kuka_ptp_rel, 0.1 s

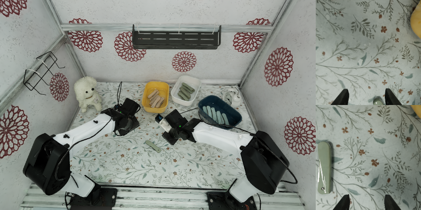R joints 43 95 61 -30 0 -9, 283 -28 80, 36 33 -87, 78 -62 9, 46. L joints -28 87 59 -40 -12 -60, 315 168 100, 42 -2 -91, 49 -83 25, 45. Camera -102 6 792, 63 3 -77, 3 -100 -1

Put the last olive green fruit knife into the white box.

R: PTP_REL {A1 1.64, A2 0.71, A3 0.22, A4 0.50, A5 0.06, A6 1.43}
R: GRIP(45.7)
L: PTP_REL {A1 1.87, A2 -0.77, A3 -0.57, A4 1.08, A5 1.42, A6 2.34}
L: GRIP(46.2)
